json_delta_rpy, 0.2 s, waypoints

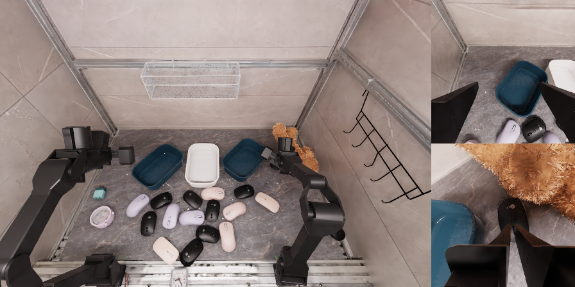R 458 -375 71, 59 -21 -78, -53 -83 -18, 6. L 356 305 283, 76 -1 -65, 0 -100 1, 86. Camera -48 -56 803, 65 -1 -76, -1 -100 0

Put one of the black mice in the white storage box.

{"right": {"position": {"x": 4.0, "y": -0.4, "z": -4.4}, "rotation": {"roll": 0.3, "pitch": -2.5, "yaw": -1.8}, "grip": 0.08}, "left": {"position": {"x": 0.1, "y": -0.2, "z": 0.2}}}
